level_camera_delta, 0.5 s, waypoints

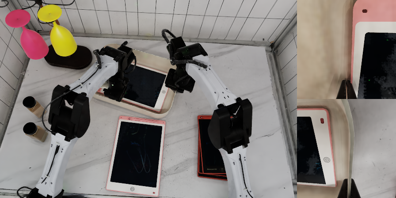R 121 809 421, -6 100 1, 94 6 -33, 3. L -116 860 407, -3 99 -16, 33 16 93, 0. Camera 877, 1 90 43, 100 -1 0

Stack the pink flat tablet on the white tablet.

R500499500500500500497 L506496517512500497500
